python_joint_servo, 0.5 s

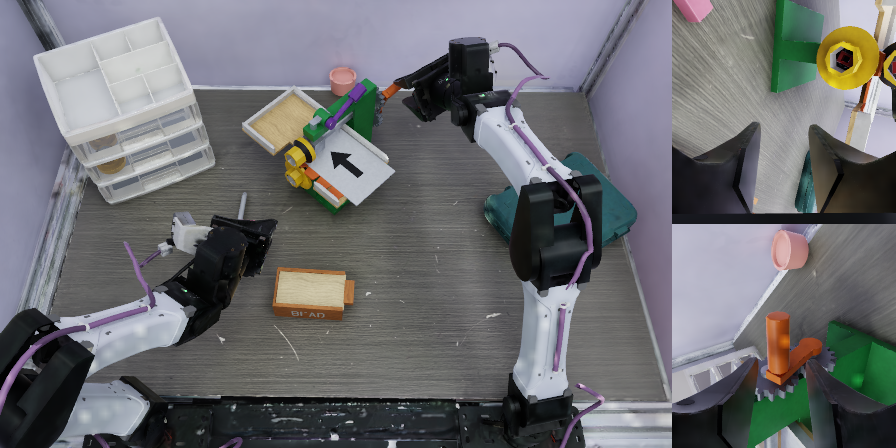R joints 11 122 104 -15 -7 69, 583 -139 185, 78 28 -56, -41 -43 -80, 36. L joints -35 75 25 21 -23 -90, 319 121 111, 88 -14 -46, 41 -29 86, 36. Camera -153 4 980, 49 -1 -87, -1 -100 0
right.servo_j([0.184, 2.134, 1.807, -0.268, -0.127, 1.205])
right.gripper.move(0.036)
left.servo_j([-0.613, 1.315, 0.430, 0.363, -0.410, -1.564])
left.gripper.move(0.036)

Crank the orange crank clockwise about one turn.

right.servo_j([0.184, 2.204, 1.889, -0.268, -0.127, 1.206])
left.gripper.move(0.035)
